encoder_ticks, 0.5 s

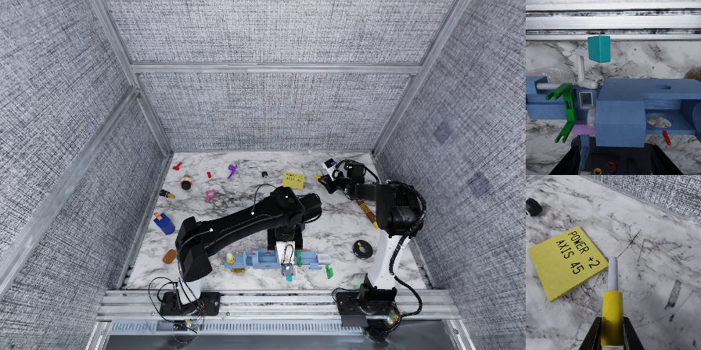R joints -2 119 67 13 -36 -24, 509 -226 59, 65 55 -53, 64 -77 -2, 16. L joints -64 108 105 -88 6 115, 132 -13 178, -9 -4 -99, -1 100 -4, 58. Camera -132 55 878, 63 0 -78, 0 -100 0
2020,3406,2807,2193,1641,1777,16,1321,3273,3239,1052,2121,3360,58

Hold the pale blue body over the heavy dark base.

2022,3407,2806,2192,1642,1778,1,1321,3280,3209,1065,2122,3360,57
